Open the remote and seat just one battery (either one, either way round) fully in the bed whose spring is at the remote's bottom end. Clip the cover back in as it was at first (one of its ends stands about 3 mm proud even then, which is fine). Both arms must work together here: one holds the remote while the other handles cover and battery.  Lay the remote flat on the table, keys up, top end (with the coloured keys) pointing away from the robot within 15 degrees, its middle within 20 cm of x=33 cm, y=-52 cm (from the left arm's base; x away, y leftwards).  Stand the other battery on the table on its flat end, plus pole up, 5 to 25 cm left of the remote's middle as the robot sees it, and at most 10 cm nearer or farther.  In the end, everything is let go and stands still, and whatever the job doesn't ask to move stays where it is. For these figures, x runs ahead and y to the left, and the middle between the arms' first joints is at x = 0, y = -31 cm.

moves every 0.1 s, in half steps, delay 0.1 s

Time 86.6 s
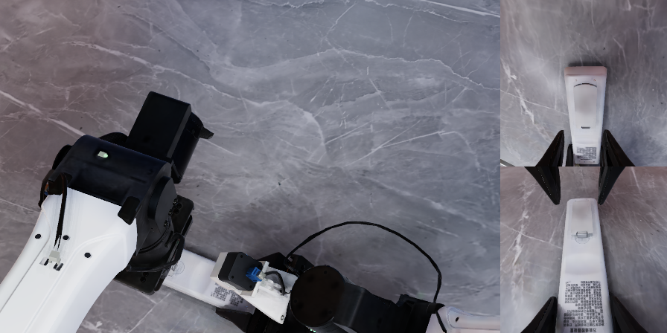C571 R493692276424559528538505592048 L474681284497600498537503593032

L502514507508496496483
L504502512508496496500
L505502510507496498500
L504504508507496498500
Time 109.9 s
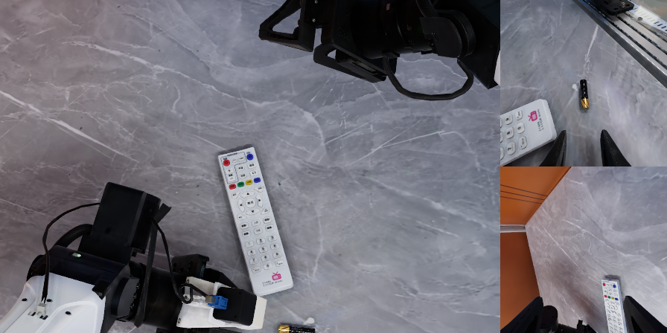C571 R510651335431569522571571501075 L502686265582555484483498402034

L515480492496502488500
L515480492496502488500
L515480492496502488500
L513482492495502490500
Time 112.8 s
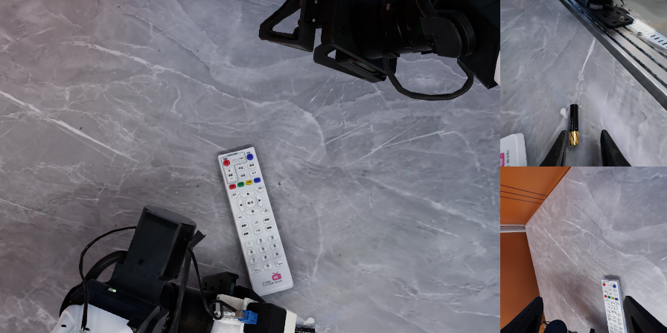C571 R510651335431569522571571501075 L513688261586549485485496401034

L509524509501490504500
L500526506498492506500
L497526501498494506500
L496528499498496506500
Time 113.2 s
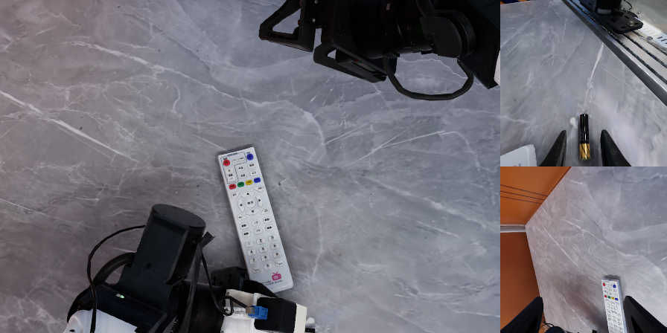C571 R510651335431569522571571501075 L514688263587548488488498401034

L496528499498496506500
L495528496497496508500
L495526496498496506500
L496516499
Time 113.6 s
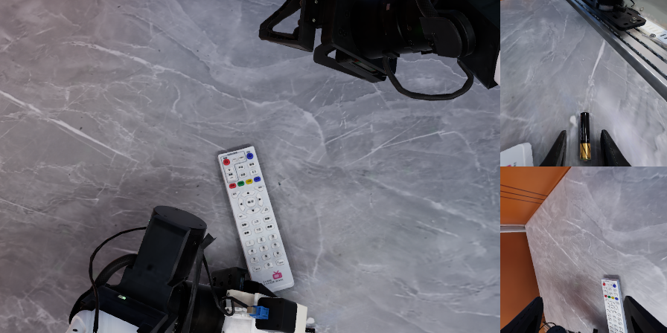C571 R510651335431569522571571501075 L514690263586550489489496401034

L497508501
hold
hold
hold
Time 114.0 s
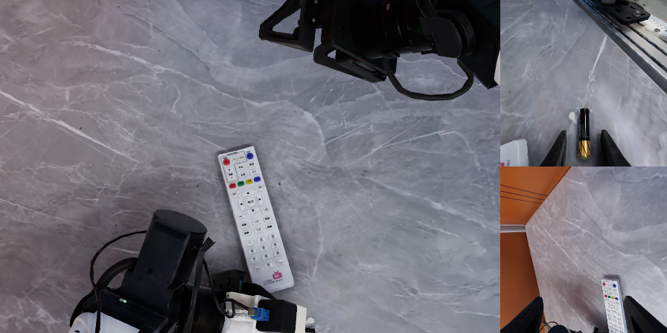C571 R510651335431569522571571501075 L514691263586550490490497401034

hold
L499500497498500499465
L501500498498500499465
L501500498498500499486
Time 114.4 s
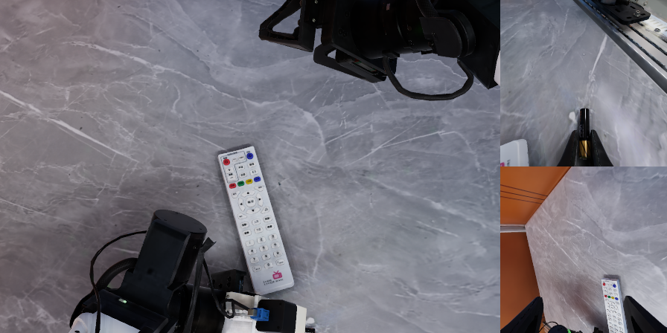C571 R510651335431569522571571501075 L514691263586550490490497401011

L501500498498500499491
L501500498500500500491
L501500498500500500491
L501486498
L499474497
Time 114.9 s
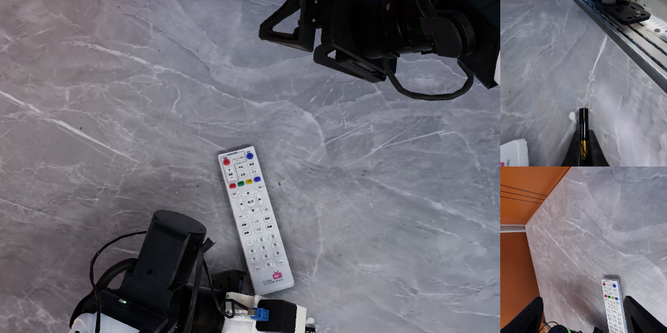C571 R510651335431569522571571501075 L514691263586550490490497401009

L496452499501502504491
L494432500501502509491
L484426509509506522491
L477428520521510532491
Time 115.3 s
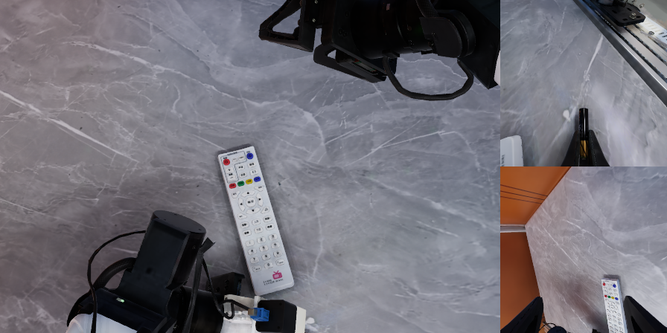C571 R510651335431569522571571501075 L513687262584554488490493401009

L465444518523512544491
L455462508521514551491
L449472502520514555491
L449472502520516555491
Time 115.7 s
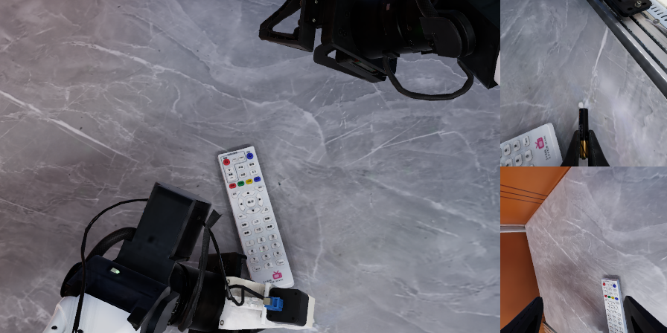C571 R510651335431569522571571501075 L508682266570571490486500401009

L447468501521516556491
L446464505523516556491
L445464507523516556491
L444462509524516554491
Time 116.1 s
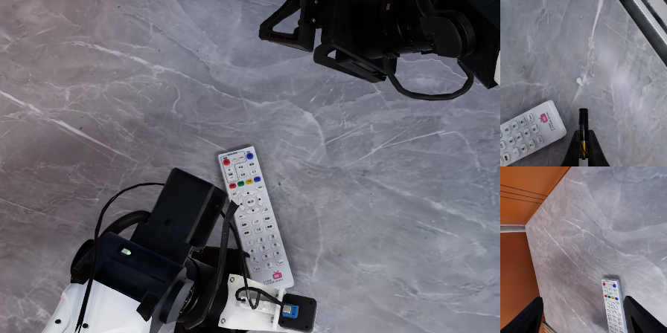C571 R510651335431569522571571501075 L502681267549587492479502402009

L444464511524516554491
L441466512523516556491
L441466512523516556491
L441468514521516556491
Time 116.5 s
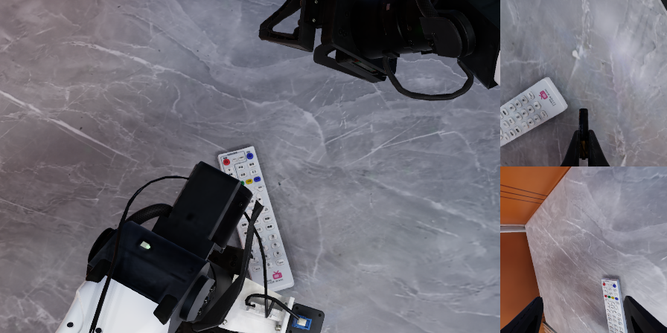C571 R510651335431569522571571501075 L496679269525597498471505404009

L439474513521516558491
L439478513521516558491
L439484513520516559491
L440486516518514561491
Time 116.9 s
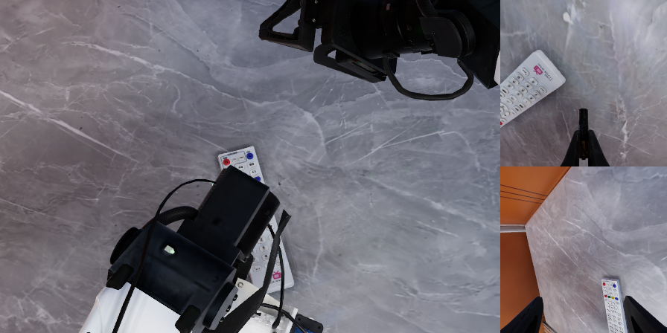C571 R510651335431569522571571501075 L489678270501600506463506407009

L439486518518514561491
L441484520520514559491
L439484518520516559491
L442484516520516559491
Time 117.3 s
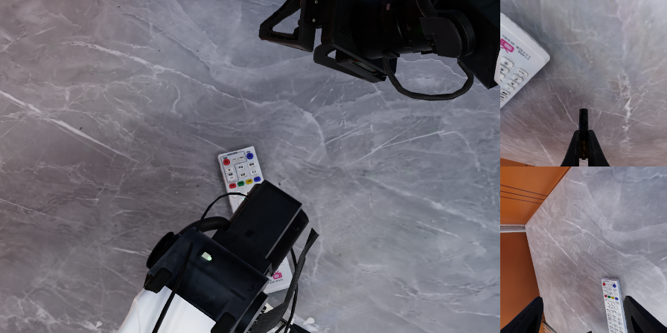C571 R510651335431569522571571501075 L484678272480597514457504410009

L449496513514512547491
L458506507509508537491
L465510503506506527491
L473510504506506521491
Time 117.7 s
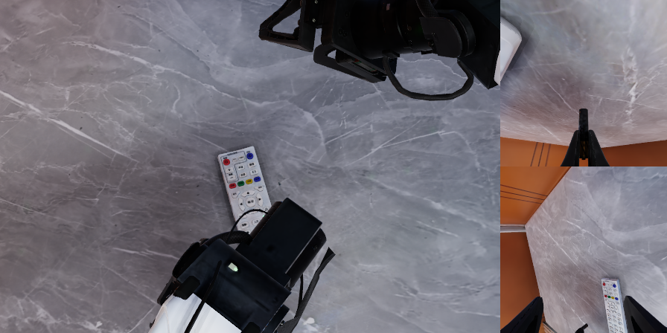C571 R510651335431569522571571501075 L479680274463590521452501412009

L479502506505504516491
L484502505504504514491
L486504504503504511491
L487508502501504511491
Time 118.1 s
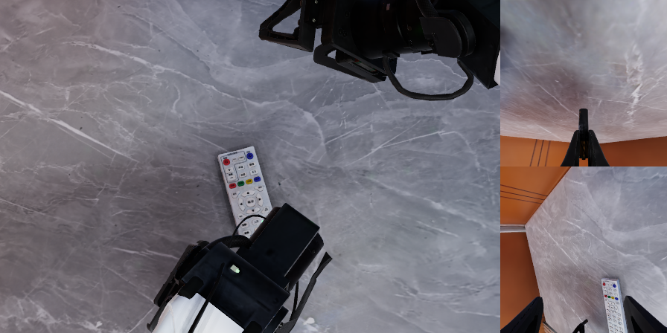C571 R510651335431569522571571501075 L478682274460589523452501412009

L487506500501504511491
L489500501501504511491
L487496500501504509491
L487492500501504509491
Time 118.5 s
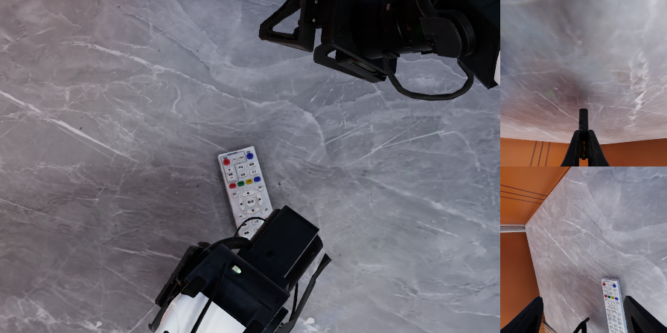C571 R510651335431569522571571501075 L478684275460589523452501412009

L487492500501504509491
L487490500501504511491
L488490498499504508491
L491492497500502506491
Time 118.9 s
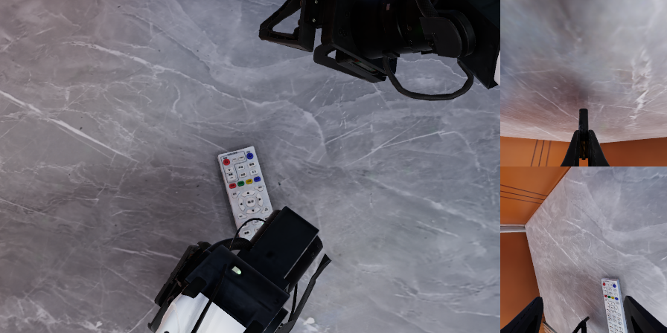C571 R510651335431569522571571501075 L477684275459588524451501413009

L493494496
L495494496
L497496497
L499496497
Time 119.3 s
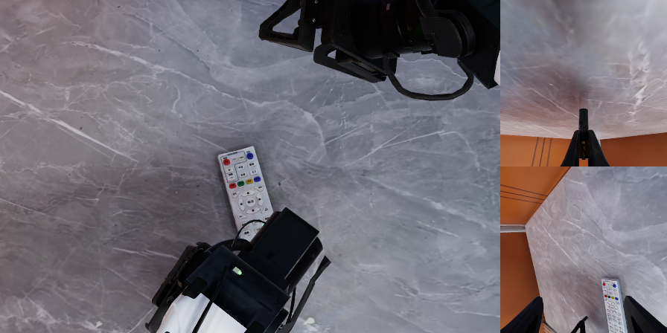C571 R510651335431569522571571501075 L476684275457587524450499413009

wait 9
L502500501
L502502501
L502508501
L504512501
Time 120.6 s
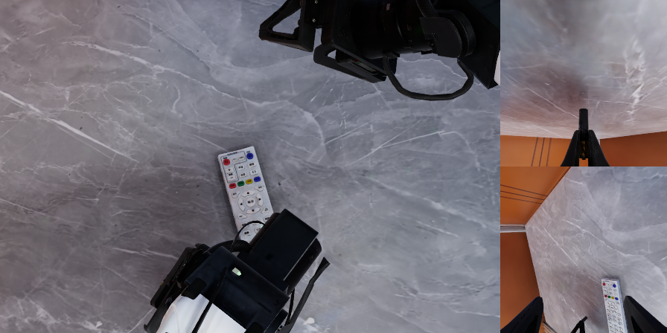C571 R510651335431569522571571501075 L476684274456587524450499413009

L503516503
L504518506
L506516506
L506514506
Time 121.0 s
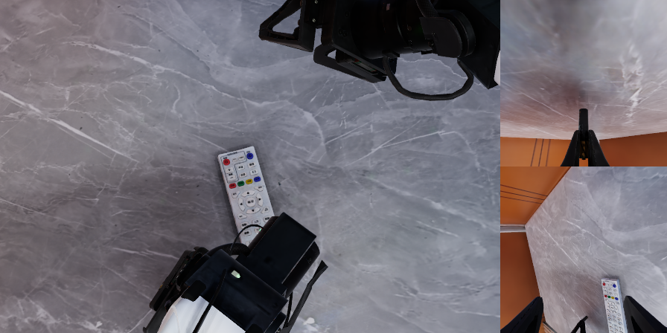C571 R510651335431569522571571501075 L476685274456587523450498413009

L506512506
L504512506
L504512506
L505512504
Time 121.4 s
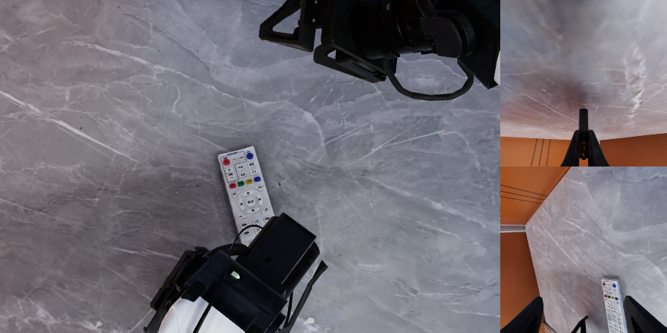C571 R510651335431569522571571501075 L476685274457587524450499413009

L503512503
L502512501
L500510500
L501510498
